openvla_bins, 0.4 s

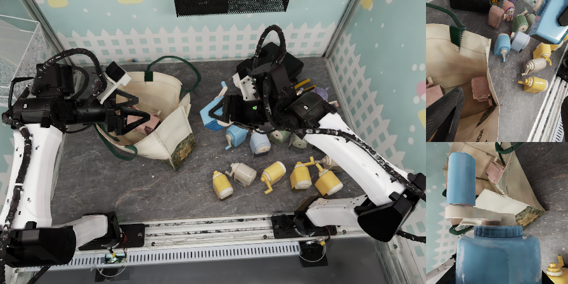R 21 -71 703, -74 2 68, 67 16 73, 57. L -187 -85 666, 83 -11 54, 50 57 -65, 84. Camera 873, 0 -49 -87

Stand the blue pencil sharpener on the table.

137 131 114 160 105 53 46 77 138 128 113 88 63 248
